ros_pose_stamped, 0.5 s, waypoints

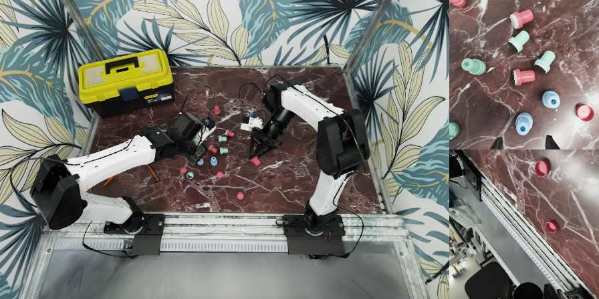R 195 -102 151, -54 52 -67, 27 -64 -72, 24. L 239 83 117, 40 -30 -86, -69 -72 -8, 31. Camera -159 -24 879, 46 2 -89, 1 -100 -2
right_pose: {position: {x: 0.1949, y: -0.1015, z: 0.1508}, orientation: {x: -0.881, y: -0.237, z: 0.211, w: 0.350}}
right_gripper: {position: 0.0241}
left_pose: {position: {x: 0.2392, y: 0.0828, z: 0.1169}, orientation: {x: 0.892, y: -0.370, z: 0.253, w: 0.062}}
left_gripper: {position: 0.0313}

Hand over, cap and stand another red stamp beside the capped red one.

right_pose: {position: {x: 0.2627, y: -0.0050, z: 0.1724}, orientation: {x: -0.841, y: 0.081, z: 0.321, w: 0.428}}
right_gripper: {position: 0.0000}
left_pose: {position: {x: 0.2237, y: 0.0738, z: 0.1916}, orientation: {x: 0.752, y: -0.454, z: 0.474, w: -0.049}}
left_gripper: {position: 0.0385}
